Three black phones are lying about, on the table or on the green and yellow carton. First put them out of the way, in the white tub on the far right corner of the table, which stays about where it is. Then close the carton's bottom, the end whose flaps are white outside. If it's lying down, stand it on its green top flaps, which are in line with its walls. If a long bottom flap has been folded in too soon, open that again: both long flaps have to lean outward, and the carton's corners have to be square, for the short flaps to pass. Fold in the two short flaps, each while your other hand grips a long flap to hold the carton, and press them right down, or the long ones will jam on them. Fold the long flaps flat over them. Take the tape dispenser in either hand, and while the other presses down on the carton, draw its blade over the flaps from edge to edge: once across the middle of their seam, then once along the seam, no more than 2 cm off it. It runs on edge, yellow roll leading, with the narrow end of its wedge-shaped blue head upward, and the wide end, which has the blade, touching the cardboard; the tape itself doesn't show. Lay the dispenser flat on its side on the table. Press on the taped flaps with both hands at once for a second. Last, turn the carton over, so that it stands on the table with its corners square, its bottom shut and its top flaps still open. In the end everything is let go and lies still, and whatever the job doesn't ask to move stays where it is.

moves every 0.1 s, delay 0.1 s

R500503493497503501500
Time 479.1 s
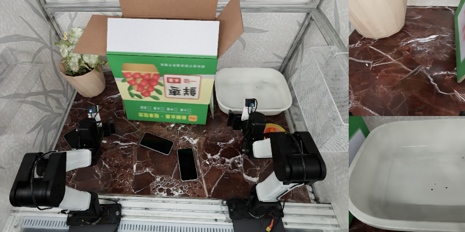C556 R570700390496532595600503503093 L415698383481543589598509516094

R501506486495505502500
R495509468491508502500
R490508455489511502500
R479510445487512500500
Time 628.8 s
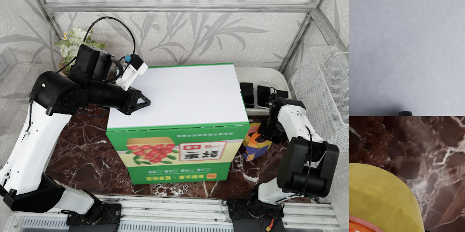C556 R593698353520598508587485453024 L484623345565569532568466436000

R496416519518474482490 L502523489489506504500
R494412519521476487490 L502523489489506504500
R494409518524480494490 L502523489489506505500
R492408518526481500490 L502523489489506505500
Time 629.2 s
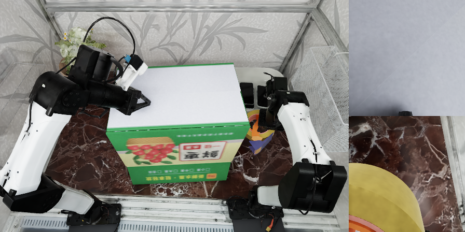C556 R590677358529592527594478474024 L484623345565569533568466435000

R492406518529483506490 L502523489489506505500
R492404518532483510490 L502523489488506504500
R494400519535484510490 L502523489488507504500
R493396519538482510490 L502523489489507504500
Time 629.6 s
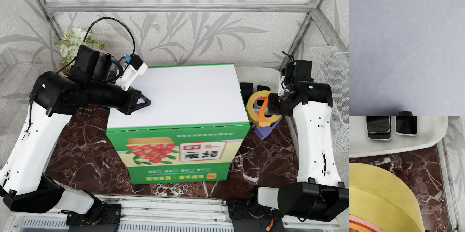C556 R590654363519584550598488483024 L484623345565569533568466435000

R490392520542480506490 L502523489489506505500
R488390520544478503490 L502523489489506505500
R484389521546476496490 L502523489489506505500
R482383523549475491490 L502523489488506504500
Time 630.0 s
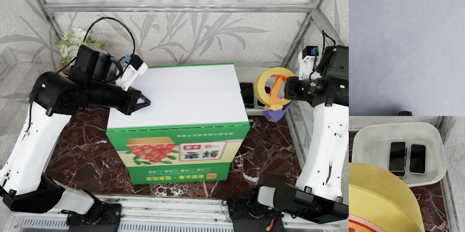C556 R591630366506567574600499493024 L484623345565569533568466435000

R476381524551474486490 L502523489488507504500
R471380522553474482490 L502523488488507504500
R461384519553475479490 L502523489489506505500
R454386514553475478490 L502523489489506505500
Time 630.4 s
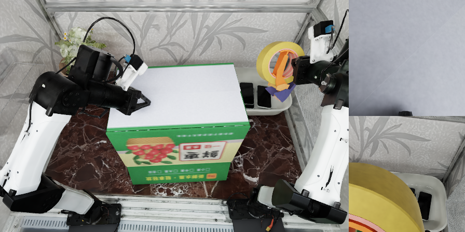C556 R587609373493539592599491511024 L484623345565569533568466435000

R442391509552475480490 L502523489489506505500
R436395503551475482490 L502523489488506504500
R430403498548474487490 L502523488488507504500
R428412493545474490490 L502523489489506504500
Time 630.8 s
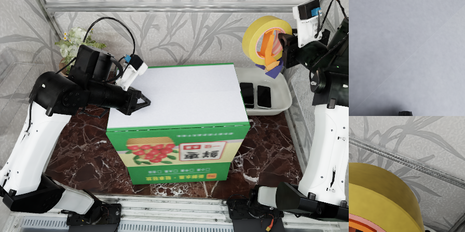C556 R571592380472512595591471530024 L484623345565569533568466435000

R425422488540470494490 L502523489489506505500
R423428483537467496490 L502523489489506505500
R423436477532462497490 L502523489488506505500
R425439472529458497490 L502523489488506504500
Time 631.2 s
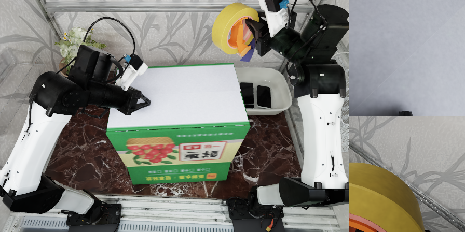C556 R546584385442498582575460552024 L484623345565568533568466435000

R433448467526456497490 L502522488488507504500
R439457464524454497490 L502522488489506504500
R445470462522455496490 L502523489489506505500
R448479461522456496490 L502523489489506505500
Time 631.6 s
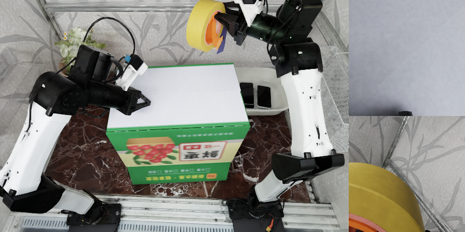C556 R525580385413494548545453576024 L484623345565568533568466435000

R450485460522461498490 L502523489489506505500
R453489459522465499490 L502523489488506504500
R460489461522473502490 L502523488488507504500
R468488465523479504490 L502523489488506504500
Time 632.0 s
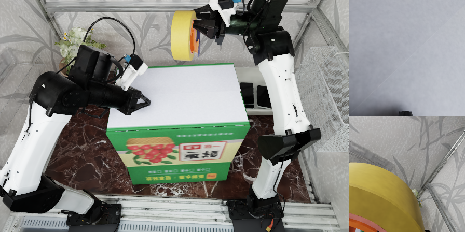C556 R509583381401495514514448584024 L484623345565568533568466435000

R482492471520487505490 L502523489489506505500
R490498479518492505490 L502523489489506505500
R497504486514498505490 L502523489489506505500
R503497483514500505490 L502523489488506504500
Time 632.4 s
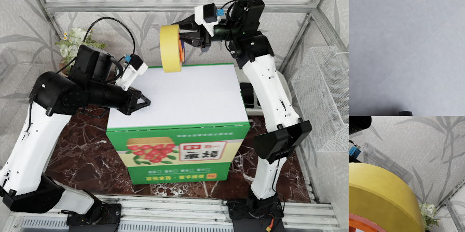C556 R499592378400495494497444583024 L484623345565568533568466435000

R507483476515501506490 L502523488488507504500
R507479475512500505490 L502523488488506504500
R505479479510500504490 L502523489489506505500
R504479482508500504490 L502522489489506505500
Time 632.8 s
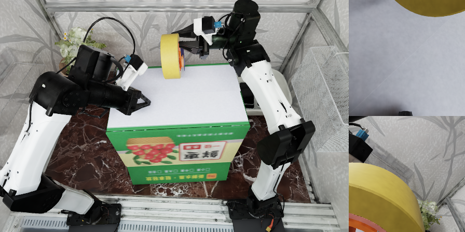C556 R499596378400495494498440580024 L484623345565569533568466435000

R504479483507500503490 L502523489489506504500
R504479483507500503490 L502522489488506504500
R504479483507500503490 L502523489488507504500
R504478483507500503490 L502522489489506505500
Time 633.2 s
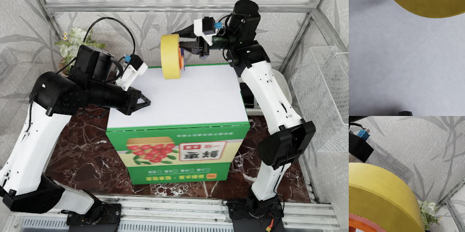C556 R499597378400495494498440580024 L484623345565569533568466435000

R504479483507500503490 L502522489489506504500
R504481486506501503490 L502522489489506504500
R504485491505501503490 L502523489488506504500
R502492498503501502490 L502523489489506505500
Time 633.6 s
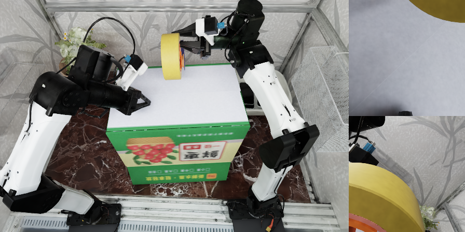C556 R499592373401493492498436577024 L484623345565569533568466435000

R499499504 L502523489489506505500
R498504507 L502522489489506504500
R498505507 L502522488488506504500
R498505507 L502522488488507504500
